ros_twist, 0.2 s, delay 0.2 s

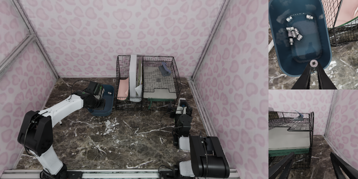R 369 -344 162, 99 -16 -4, -15 -99 5, 88. L 392 139 102, 41 -16 -90, -18 -98 9, 17. Camera -127 -62 879, 65 -1 -76, -1 -100 1

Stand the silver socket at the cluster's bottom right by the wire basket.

right_twist: {linear: {x: 0.000, y: 0.000, z: 0.000}, angular: {x: 0.00, y: 0.00, z: 0.00}}
right_gripper: {position: 0.088}
left_twist: {linear: {x: -0.127, y: -0.110, z: -0.014}, angular: {x: -0.26, y: -0.74, z: -0.50}}
left_gripper: {position: 0.000}
